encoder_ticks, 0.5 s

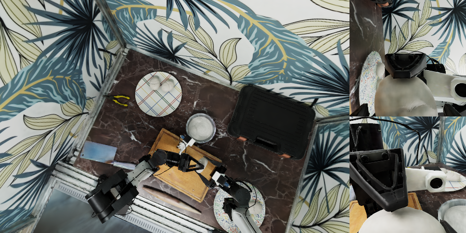R joints 27 106 31 74 -49 -1, 293 -4 149, 22 98 -1, 98 -22 -1, 65. L joints -28 107 31 76 50 -89, 288 3 151, 19 -98 0, -1 0 100, 79. Camera 331 141 909, 14 6 -99, 42 -91 0
2361,3255,2406,2888,1493,2034,65,1729,3260,2398,2916,2622,1032,79

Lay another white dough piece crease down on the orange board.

2374,3042,2427,2410,1569,1901,54,1888,3167,2261,2950,2717,1030,80
